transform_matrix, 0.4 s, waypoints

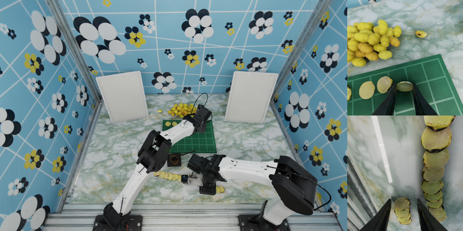R 148 -75 18, 1 4 -100, 99 -11 1, 50. L 500 -64 24, 60 -13 -79, -26 -97 -4, 31. Camera -114 62 882, 62 1 -78, 0 -100 -1
right matrix: 0.108 0.994 0.009 0.148 0.993 -0.108 0.037 -0.075 0.038 0.005 -0.999 0.018; gripper: 0.050
left matrix: 0.753 -0.258 0.605 0.500 -0.225 -0.965 -0.132 -0.064 0.618 -0.037 -0.785 0.024; gripper: 0.031

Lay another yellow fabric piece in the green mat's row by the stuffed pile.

right matrix: 0.110 0.994 -0.004 0.142 0.994 -0.110 -0.012 -0.087 -0.013 -0.002 -1.000 0.010; gripper: 0.051
left matrix: 0.735 -0.230 0.638 0.508 -0.180 -0.973 -0.144 -0.068 0.653 -0.009 -0.757 0.030; gripper: 0.021
